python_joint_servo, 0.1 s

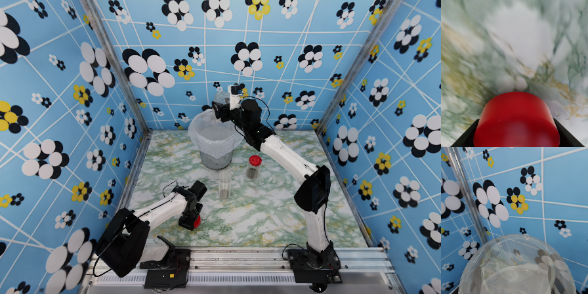R joints 37 121 121 2 1 10, 523 78 404, 81 58 2, 57 -80 -18, 67. L joints -32 75 35 -49 0 -104, 156 208 19, 1 0 -100, 95 -31 1, 69. Camera -118 77 881, 64 0 -77, 0 -100 0
right.servo_j([0.641, 2.118, 2.112, 0.030, 0.017, 0.171])
right.gripper.move(0.067)
left.servo_j([-0.562, 1.312, 0.615, -0.849, -0.003, -1.810])
left.gripper.move(0.069)

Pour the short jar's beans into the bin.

right.servo_j([0.642, 2.130, 2.143, 0.006, 0.026, 0.132])
right.gripper.move(0.025)
left.gripper.move(0.028)
